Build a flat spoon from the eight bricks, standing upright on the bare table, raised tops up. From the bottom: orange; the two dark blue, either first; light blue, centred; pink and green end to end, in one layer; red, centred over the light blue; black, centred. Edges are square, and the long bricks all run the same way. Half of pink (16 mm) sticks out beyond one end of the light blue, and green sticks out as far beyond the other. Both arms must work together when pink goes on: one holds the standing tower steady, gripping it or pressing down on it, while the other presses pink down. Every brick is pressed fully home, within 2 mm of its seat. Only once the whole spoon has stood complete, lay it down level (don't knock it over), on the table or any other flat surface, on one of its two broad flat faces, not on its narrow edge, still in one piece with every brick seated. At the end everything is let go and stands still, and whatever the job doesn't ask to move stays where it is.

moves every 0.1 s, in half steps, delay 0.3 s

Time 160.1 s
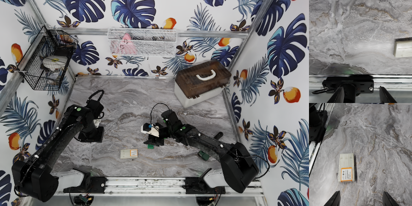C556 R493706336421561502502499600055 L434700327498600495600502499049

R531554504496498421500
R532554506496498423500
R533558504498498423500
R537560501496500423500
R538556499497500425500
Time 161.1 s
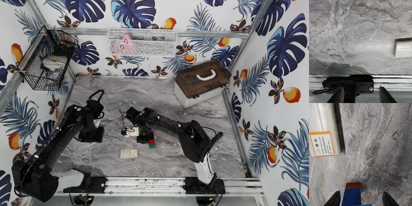C556 R490723342497600500500500600055 L434700328498600495600502499049

R552594495492504465500
R548594497491504471500
R542598498489502476500
R538598499490502479500
R536600499490502479500
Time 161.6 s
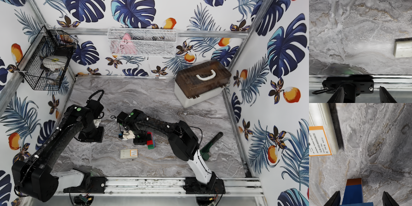C556 R491725341515599503499497600055 L434700328498600495600502499049

R535598500490502479500
R535598500490502479500
R535598500490502479500
R535598500491502481500
R534598498489502482500
R534598498489502482500
R534598498489502482500
R534598498489502482500
R534598498489502482500
R532598498489502482500
R532598498489502482500
R532598498489502482500
R532598498489502482500
R500500500500500500500
hold
R504496499
R505500503
R506500501
R506502501
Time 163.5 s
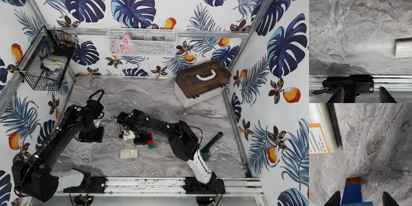C556 R491725341516599504499496600055 L434700328498600495600502499049

R508502501
R508506501
R506508501
R506512501
R506516499
R506518499
R506520499
R506520501
R506520499
R506520499
R506520499
R508520499
R506518499
R508518497
R508518497
R508518497
R508518497
R506518497
R507518495
R505518495
R508518497
R509516496496500501500
R510516498496500503500
R509514496495500507500
R510512498496500509500
R510512500494500511500
R510512500492500512500
